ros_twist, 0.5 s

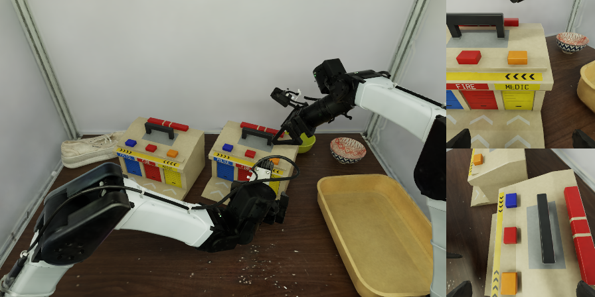R 459 -153 211, 22 69 -69, 90 -42 -13, 87. L 331 -99 122, 87 -39 -30, -41 -91 0, 88. Camera -177 16 669, 78 -1 -63, -1 -100 0

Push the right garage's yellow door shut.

right_twist: {linear: {x: -0.009, y: -0.018, z: 0.017}, angular: {x: 0.00, y: 0.00, z: 0.00}}
right_gripper: {position: 0.088}
left_twist: {linear: {x: 0.001, y: 0.000, z: -0.001}, angular: {x: 0.00, y: 0.00, z: 0.00}}
left_gripper: {position: 0.088}
